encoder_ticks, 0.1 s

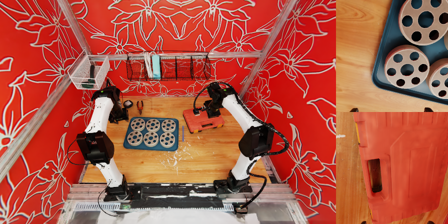R joints 13 101 99 -70 2 -87, 384 -223 190, 31 4 -95, 94 16 31, 54. L joints 1 105 106 -85 0 -8, 357 315 192, 11 -1 -99, 18 -98 3, 60. Camera -143 45 865, 64 -2 -77, -5 -100 -2
2197,3200,3171,1255,2068,1063,54,2063,3240,3250,1080,2050,1952,60

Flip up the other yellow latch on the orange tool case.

done
